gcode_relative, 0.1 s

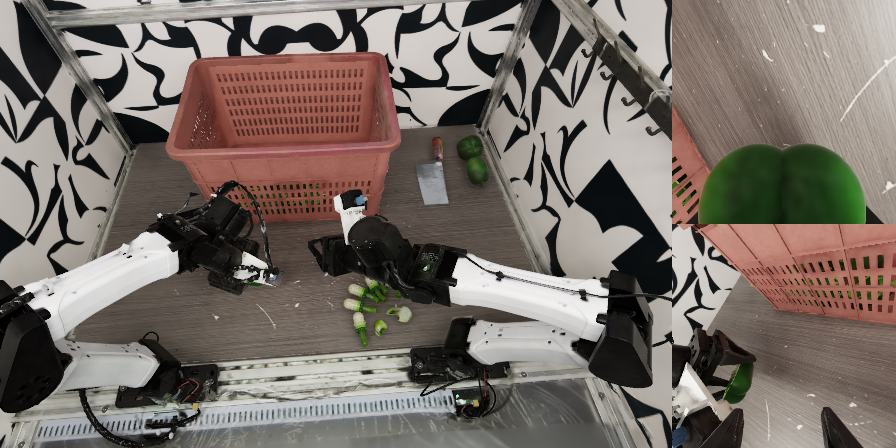R 199 -39 218, 63 61 -48, 40 -78 -47, 51. L 209 135 109, 25 -20 -95, -86 40 -31, 66. Camera -186 -45 841, 57 -3 -82, -7 -100 -2

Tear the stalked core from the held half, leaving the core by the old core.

T1 G91 G1 X0.0 Y0.0 Z0.0 A0.0 B0.0 C0.0 S52.1
T2 G91 G1 X0.0 Y0.4 Z0.0 A-2.4 B3.5 C9.6 S62.7
